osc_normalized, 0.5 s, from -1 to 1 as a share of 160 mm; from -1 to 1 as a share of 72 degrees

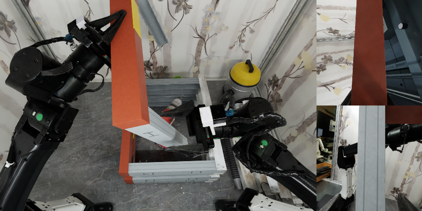R 119 -6 486, -14 98 15, 97 11 23, 76. L 280 82 657, 60 -69 41, -23 33 91, 33. Camera -81 20 876, 57 -1 -82, -2 -100 -1

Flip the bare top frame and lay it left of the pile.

[0.027, -0.265, 0.020, 0.031, -0.035, -0.007, -0.68, 0.008, 0.118, 0.111, 0.104, -0.083, 0.093, 1.00]
